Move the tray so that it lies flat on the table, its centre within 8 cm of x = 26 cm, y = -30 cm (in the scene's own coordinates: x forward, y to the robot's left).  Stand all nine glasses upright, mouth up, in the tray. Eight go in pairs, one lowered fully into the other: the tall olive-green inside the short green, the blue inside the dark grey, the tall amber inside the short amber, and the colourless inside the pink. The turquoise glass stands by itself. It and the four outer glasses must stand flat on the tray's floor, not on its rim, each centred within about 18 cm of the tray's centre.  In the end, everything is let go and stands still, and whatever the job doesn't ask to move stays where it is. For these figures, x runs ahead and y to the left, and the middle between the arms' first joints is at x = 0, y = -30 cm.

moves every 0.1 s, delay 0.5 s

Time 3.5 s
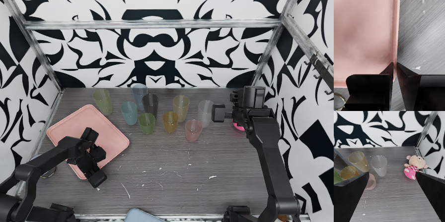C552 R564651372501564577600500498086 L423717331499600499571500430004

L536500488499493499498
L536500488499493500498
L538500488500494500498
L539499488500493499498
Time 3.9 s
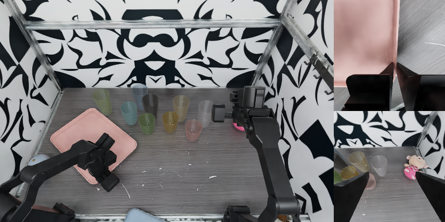C552 R564651372501564577600500498086 L436717327498600499577501436003

L540499488500493499498
L541499489500493499498
L542499489500493499498
L543499489500493499498
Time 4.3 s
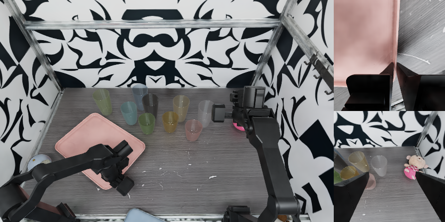C552 R564651372501564577600500498086 L450717322498600499582501443003

L544499490499492500498
L545499490499492500498
L547499492500492499498
L547499491500492499498
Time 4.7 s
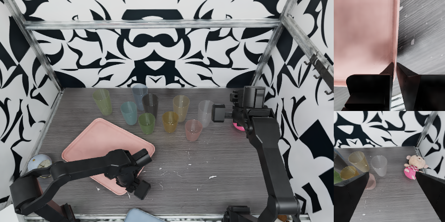C552 R564651372501564577600500498086 L465717318498600500587502451003

L548498493500492499498
L549498494500492499498
L549498497499492499498
L548498499499493500498
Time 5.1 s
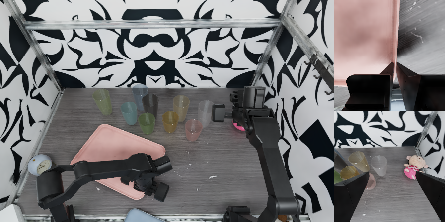C552 R564651372501564577600500498086 L483717314497600500592502460003

L540498500500494500498
L533499501500495499498
L521504501500497499498
L512508501
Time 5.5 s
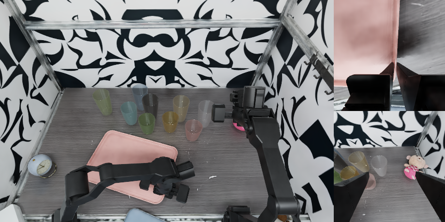C552 R564651372501564577600500498086 L502717312498600500596502471003

L504506501
L502501500
hold
hold
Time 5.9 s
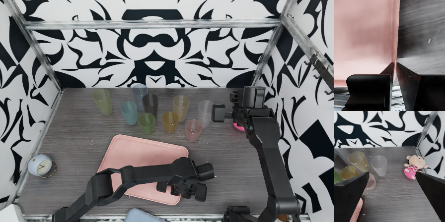C552 R564651372501564577600500498086 L517717312498600500597502478003

L501500500500499500528
L501499500500499500528
L501499500500500500523
hold
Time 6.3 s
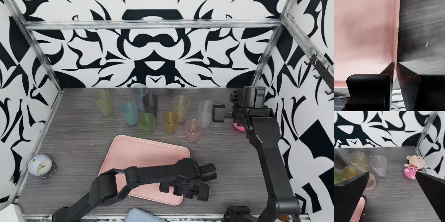C552 R564651372501564577600500498086 L519719312498600500598502479003

L497492500
L495482499
L491473504501500497540
L487468511502500495540
L480471526505501491540
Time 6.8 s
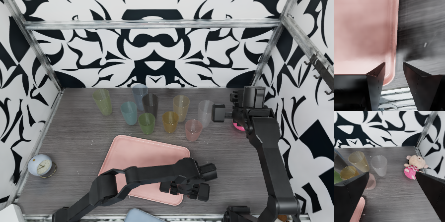C552 R564651372501564577600500498086 L519719312498600500598502479031

L476475537507501488521
L473480545510501487508
L473483549512501488500
L473486550515501489500
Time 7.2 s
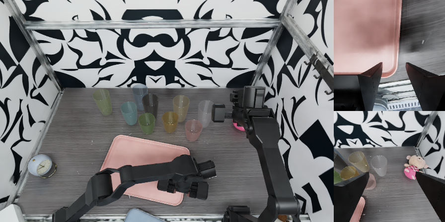C552 R564651372501564577600500498086 L516711313500600500598500479054

L472488549516500491500
L471489550518499493500
L471490551519499495500
L471492552520498497500
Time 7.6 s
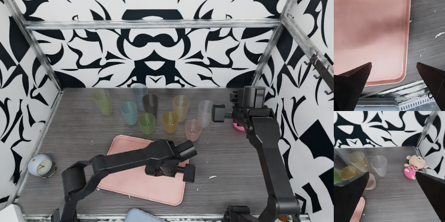C552 R564651372501564577600500498086 L507702328516598510596486477085

L470493551520497499500
L469495552520496502500
L470496552520495504500
L471497548519495505500
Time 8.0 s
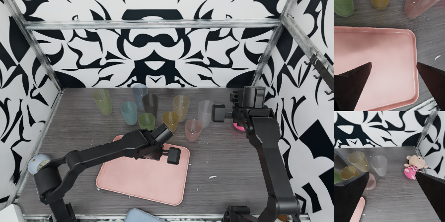C552 R564651372501564577600500498086 L496697347528591531594480473085

L474499543517495506500
L481500531512496505500
L488500521508497504500
L494500510503499502500
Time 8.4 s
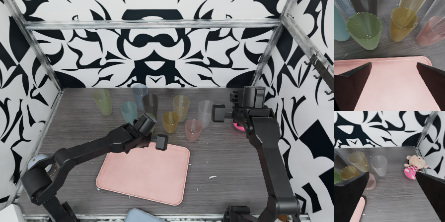C552 R564651372501564577600500498086 L484695368527578556595487471085

L498500503
L500500500
hold
hold
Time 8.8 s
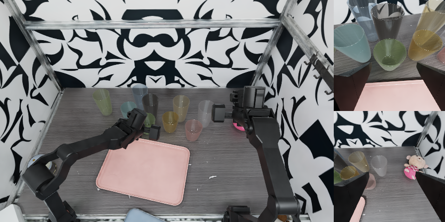C552 R564651372501564577600500498086 L476694383519566572597500474085

hold
R496506501500499500500 L501506503
R492512501500498500500 L502512506
R483525503500495500500 L503519511
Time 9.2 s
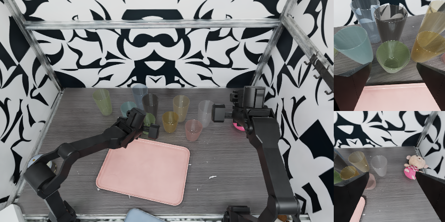C552 R564651372501564577600500498086 L475695384518566573597501475085

R478534504500493500500 L504523514
R471546505499491500500 L505519518
R467550505500490500500 L505511520
R465554506500490500500 L505505518
R465554506500490499500 L504502515
R468548505499491499500 L502501509501500500481
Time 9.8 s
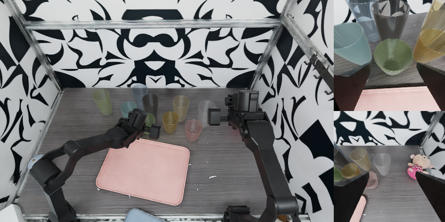C552 R559658373498564577600500503086 L476700387518566573597501475085

R473542504499492500500 L501500503500500500481
R482530503500495500500 L500500500500500500488
R487520502500496500500 L500500499500500501490
R494509501 L496494494500500501480
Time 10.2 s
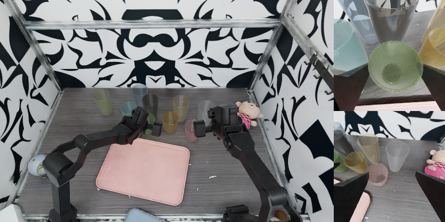C552 R546678375487564576599500517086 L477705394518566573597501475085

R498503500 L494487489500501500480
L487483477500503500480
L482482467500505500490
L474488453500506501490
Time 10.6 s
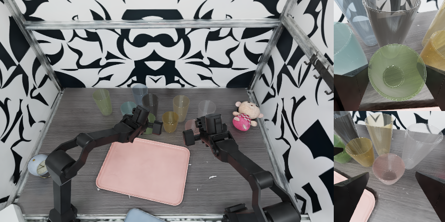C552 R537693376480564574597500526086 L478705396518565573597501475077

L470495444500508501490
L467501439499509501490
L467503437499510500490
L465503437500509500490
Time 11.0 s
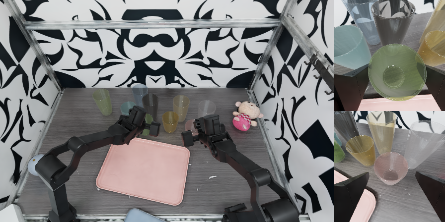C552 R536694377480564574596500527086 L474699390520565573596502473077

L465504436500509500490
L468503441500509501490
L471503446500508501490
L479502461500506500490
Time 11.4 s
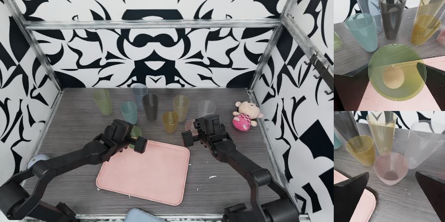C552 R536694377480564574596500527086 L462696367528566570593502462077

L485502474500504500490
L493500488
L498500496
hold
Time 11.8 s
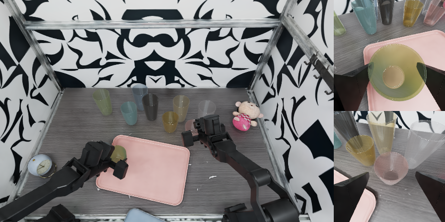C552 R536694376480564574596500527086 L449697343536566566587502451077

hold
hold
R499507501 L500507500
R500514501 L500515500
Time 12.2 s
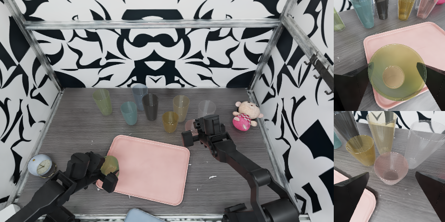C552 R536694376480564574596500527086 L444697334539566564585502447077

R498521507 L500517500
R496523513 L500514500
R495518517 L500508500500500500514
R495512519 L500503500499500500510
R495505518 L500500500499500500510
R495502516
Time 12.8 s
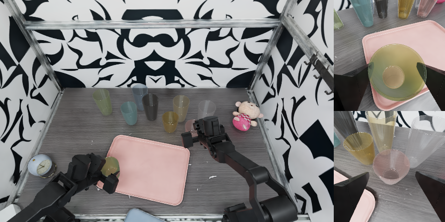C552 R535698377480564574596500527086 L444700334540565564584501446077

R498500509501500500480 L496499493
R500500503500500500480 L491498486
R500499500500500500488 L489488482
R500500500500500500490 L489479482
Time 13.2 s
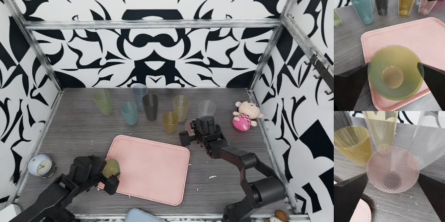C552 R533705383480565574596500527086 L444703334540565564585501447088

R496493496500499500480 L495474499501499500500
R493487491500498500480 L500476516501498500500
R485481481501494500480 L505482540501496500500
R480479473501492500490 L508487555500495500500
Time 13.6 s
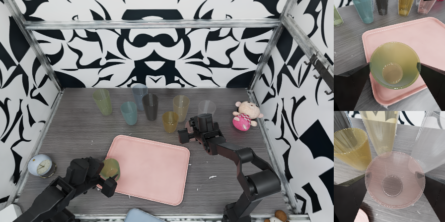C552 R533705386480564574596500527077 L442702331540566564585501447086

R470485461500488500490 L510493564500494500500
R464492453500485500490 L512495566500495500500
R464499453500484500490 L512495568501494500500
R466501455500485500490 L511495568501494500500
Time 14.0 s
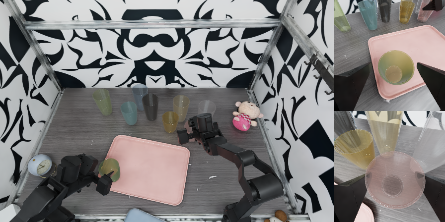C552 R531702384478565573596500529076 L441692333539564567586501449086

R476501468500489500490 L511495567500494500500
R483500479500493500490 L510495567500494500500
R493500491 L509495561500494500500
R497499497 L509495554500495499500
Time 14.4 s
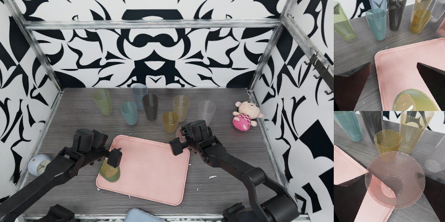C552 R518697368466564568589500545076 L445690358533565568590501456086

L506497538500497500500
L504499526500498500500
L501499512
L501499504
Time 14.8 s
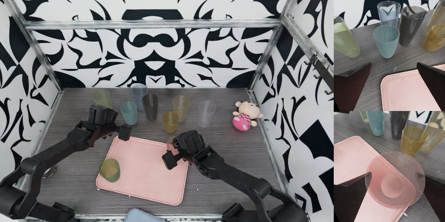C552 R509698356456565563582499558076 L449689384527565571593502463086

hold
hold
hold
hold
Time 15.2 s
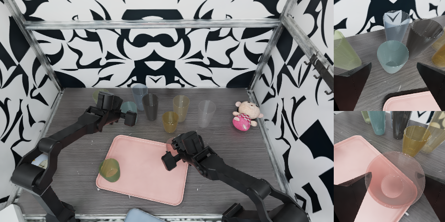C552 R509698356456565562581499558076 L451689398524565572594501467086

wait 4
R500509500 L501506503
R500517500 L502513506
R501520500 L504520510
R500516500 L505524514
R500510500500500500514 L505519517
R500504499500500500510 L506513519
R501501499499500500509 L506505518
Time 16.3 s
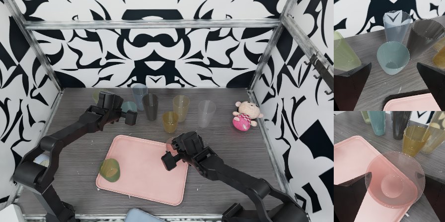C552 R509699356456564563581499558076 L451690399524565572594501467086

L506502515
R505499493 L502501508500500500477
R509496487 L500500503501500500477
R512487484 L499501500500500500487
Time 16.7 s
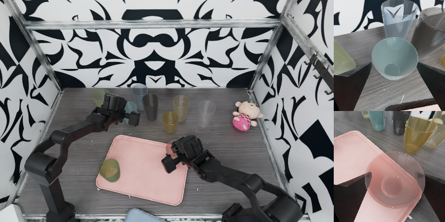C552 R509704356456564563581499558082 L453698405524566571594501467086

R512477484 L500501500500500500490
R506476500499505499500 L500493494500500500484
R499480516498509498500 L499487487499500500484
R493486537496515498500 L497481472500501500484
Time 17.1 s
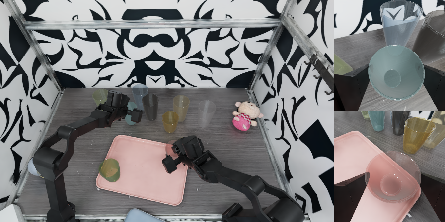C552 R510704355456564563582500558085 L455699410524565572594501467075

R491494549494520498500 L496480461501503500490
R489498556493523498500 L494489446500504500490
R489500558493524498500 L493495436500505500490
R490500552493522499500 L494501435500505500490
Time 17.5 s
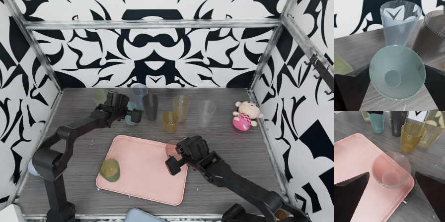C552 R513696352458565564584500555085 L455698408524566571594502467073

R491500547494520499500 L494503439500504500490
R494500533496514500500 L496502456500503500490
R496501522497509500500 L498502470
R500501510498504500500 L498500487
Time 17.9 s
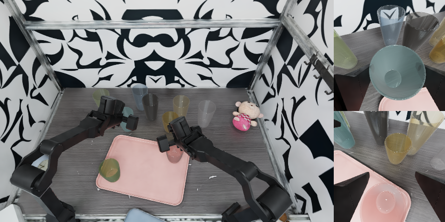C552 R509693372479571567595500530085 L453692391526566571593502464073

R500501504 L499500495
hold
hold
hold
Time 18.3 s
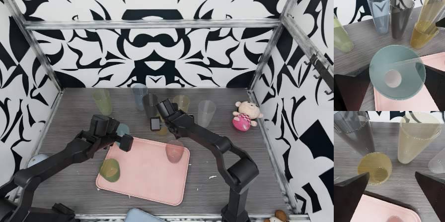C552 R506693388496576565600500506085 L451692370531566569591502458073

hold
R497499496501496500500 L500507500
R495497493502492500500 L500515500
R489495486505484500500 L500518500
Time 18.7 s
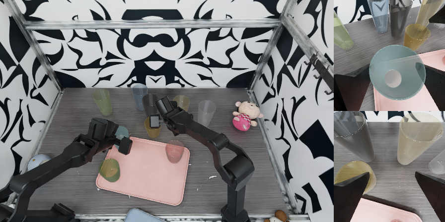C552 R506694390497576565600500504085 L451692367531566569591502458073

R485494481507478500500 L500515501
R480495478509472501500 L500508500500501500514
R478496477509469502500 L500502500500501500514
R478500486507474503500 L500500500500500500513
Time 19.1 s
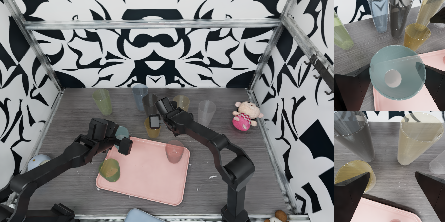C552 R505694390496576565600500507085 L451693367531565569591502458073

R480505494505481502500
R486509503502491501500 L496498492
R491512508501497500500 L493497485
R495507506 L491487481
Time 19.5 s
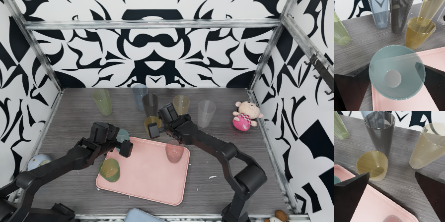C552 R498691382473569567592499538085 L451698367531565569591502458082

R498502503 L490476480
L483465492498495501500
L475461504497490501500
L465459514497484501500
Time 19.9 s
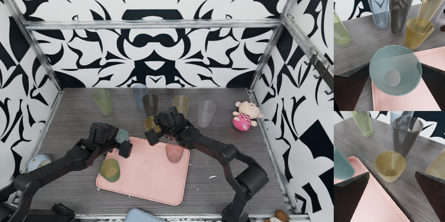C552 R491693380456564563581499558085 L450697366531565569591502458086

L458460518496480501500
L457465518496480501500
L460468517496481500500
L472478512497487500500
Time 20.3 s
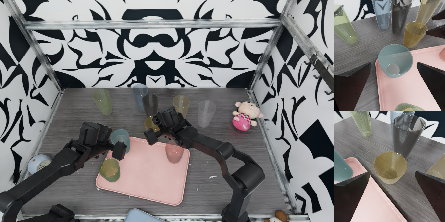C552 R490694382456564563581499558085 L445687361528566569592502461086

L481484508498491500500
L492494504499496500500
L497498502
hold
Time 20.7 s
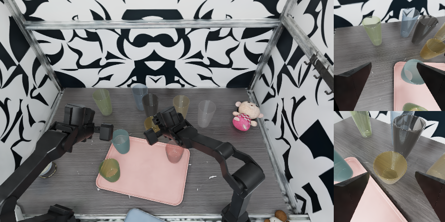C552 R490694382456564563581499558085 L429671368509570571599502486086

hold
hold
hold
R498506501
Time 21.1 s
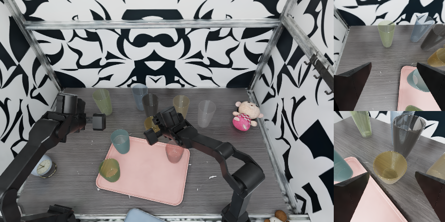C552 R490694382456564563581499558085 L423666371501572570600501497086

R495513501
R492520506
R491524510
R489518515
R487513516
R489505516
R490503513
